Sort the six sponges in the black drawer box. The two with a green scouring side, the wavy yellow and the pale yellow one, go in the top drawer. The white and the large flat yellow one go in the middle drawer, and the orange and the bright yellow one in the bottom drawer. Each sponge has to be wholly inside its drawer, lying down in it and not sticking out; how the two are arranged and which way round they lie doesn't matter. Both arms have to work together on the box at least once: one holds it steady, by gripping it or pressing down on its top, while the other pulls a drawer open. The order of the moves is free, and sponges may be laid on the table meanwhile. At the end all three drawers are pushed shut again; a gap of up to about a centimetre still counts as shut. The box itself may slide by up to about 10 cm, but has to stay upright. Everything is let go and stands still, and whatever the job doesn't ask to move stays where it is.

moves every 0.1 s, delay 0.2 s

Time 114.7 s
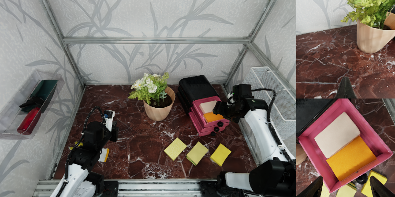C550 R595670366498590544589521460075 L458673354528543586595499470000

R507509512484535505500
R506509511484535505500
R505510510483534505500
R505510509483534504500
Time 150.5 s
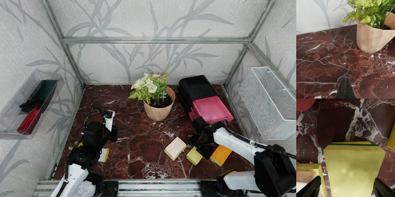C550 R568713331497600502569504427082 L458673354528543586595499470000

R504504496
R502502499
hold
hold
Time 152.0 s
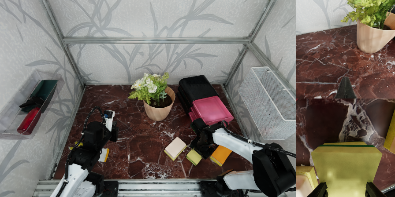C550 R569715329499600499569500427053 L458673354528543586595499470000

R499432503504506502500
R501424499504509502500
R503424493501512501500
R507426491499513500500
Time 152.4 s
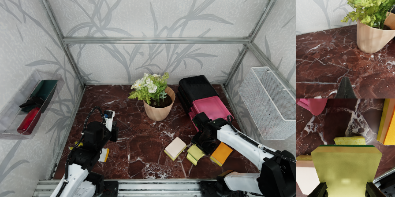C550 R568700332497600504567505426053 L458673354528543586595499470000

R509427493499515500500
R515446505498514500500
R521467515497513499500
R523484523495512498500
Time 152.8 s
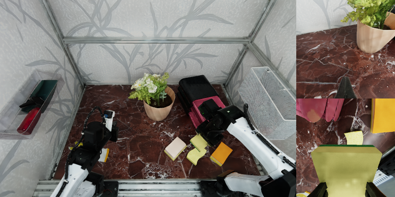C550 R568676334494599510558512419053 L458673354528543586595499470000

R521491529497509499500
R519491535500506500500
R519493538502506500500
R512494527502502500500
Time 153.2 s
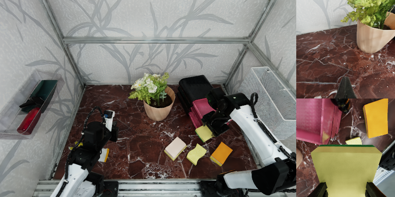C550 R575671342497600506545507411054 L458673354528543586595499470000

R512494529502502500500
R514493533503503500500
R519493542504506501500
R514495530503504500500
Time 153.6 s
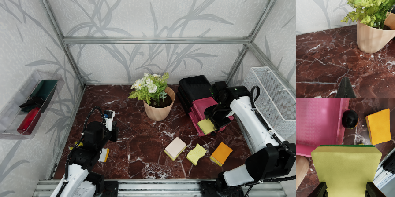C550 R580671351498600506540506409054 L458673354528543586595499470000

R513495531503503500500
R514493534503504500500
R519493543503506500500
R515496530502504500500
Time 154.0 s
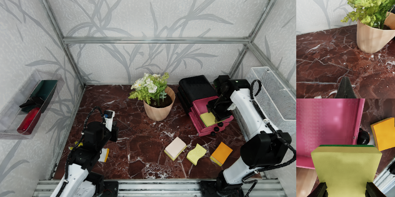C550 R585671362499600507534507406054 L458673354528543586595499470000

R513500527500504500500
R513501528500504500500
R515501533501505500500
R512514525496504500500
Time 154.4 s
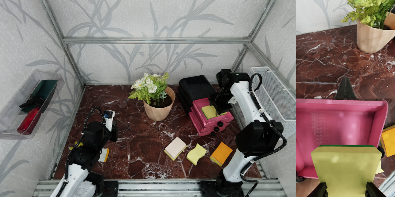C550 R590671372499600508529508405054 L458673354528543586595499470000

R506521514493502501500
R502517506493501501500
R501515503496501501500
R501512502
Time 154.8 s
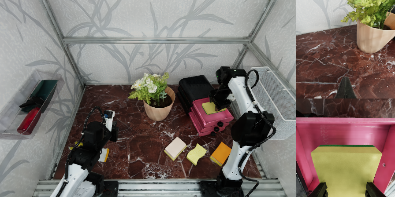C550 R593677380499600503526503403054 L458673354528543586595499470000

R501512501500501500500
R501514501
R501507503
R501504504
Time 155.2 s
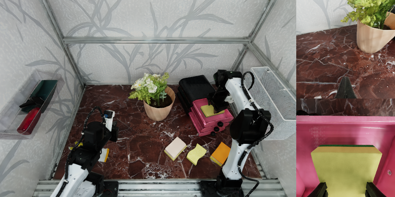C550 R593682379499600498526499403054 L458673354528543586595499470000

R501503505
R501504503
R501504503
R501503503
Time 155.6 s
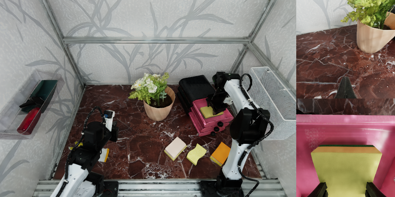C550 R593686380499600498526498403054 L458673354528543586595499470000

R501499503
R501497503
R501495503
R501495502
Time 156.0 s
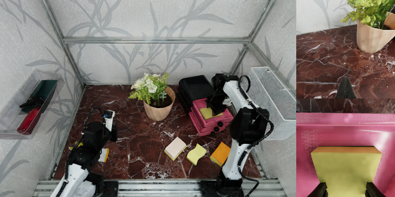C550 R593688380499600497526498403054 L458673354528543586595499470000

R501495502
R501495502
R501495502
R501495502
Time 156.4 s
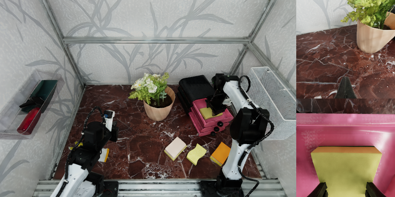C550 R593688380499600498526498403054 L458673354528543586595499470000

R501496501
R501496500
R501497499
R501498499
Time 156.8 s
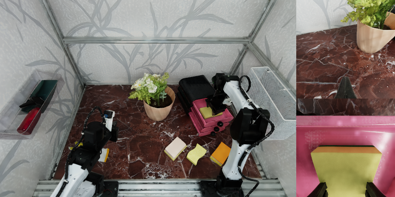C550 R593688381499600500525500403054 L458673354528543586595499470000

hold
hold
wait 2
R499500499499499500522
R499500499499499501522
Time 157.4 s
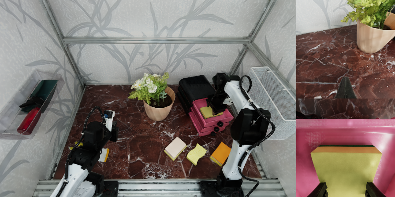C550 R593687381499600501525501403054 L458673354528543586595499470000

R500500499499499500513
hold
hold
hold
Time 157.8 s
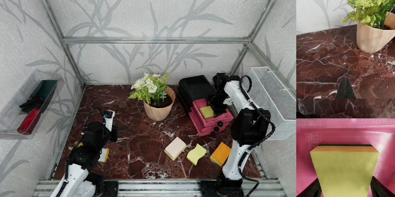C550 R593687380499600500525500403075 L458673354528543586595499470000

R499494503508500503500
R499488505515500505500
R497485508522500506500
R495483515527499507500
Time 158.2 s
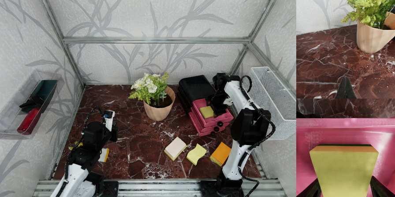C550 R593687380499600502525502403075 L458673354528543586595499470000

R493490521527499507500
R493498525526498507500
R494502524522498507500
R496501522516498505500
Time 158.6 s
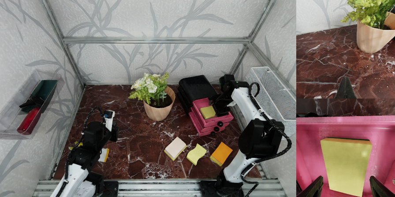C550 R593682379494597523523523406075 L458673354528543586595499470000

R496497519512499503500
R497496515509499502500
R497498510506499502500
R497500507504499502500
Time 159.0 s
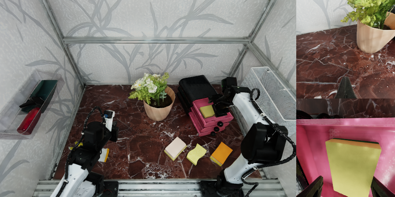C550 R593683383490593534522535409075 L458673354528543586595499470000

R497500506504499501500
R498500504503499501500
R498500503
R499499502
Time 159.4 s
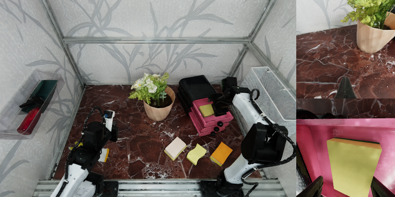C550 R592683384489592537522538410075 L458673354528543586595499470000

hold
hold
hold
hold
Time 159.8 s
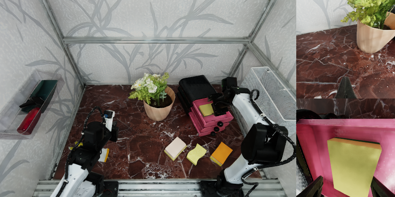C550 R592683385489592539523540411075 L458673354528543586595499470000

R500505499501500500461
R500509499503500501461
R499507504503500501479
R498502512503500501500
